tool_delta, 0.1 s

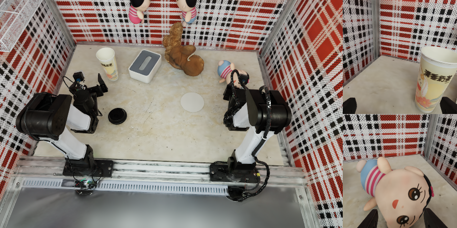R 333 748 590, 27 18 94, 96 -1 -28, 55. L -357 699 574, -25 3 97, 96 -8 25, 94. Camera 852, 2 87 49, 100 -2 0

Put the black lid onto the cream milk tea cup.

R518499469500499500499
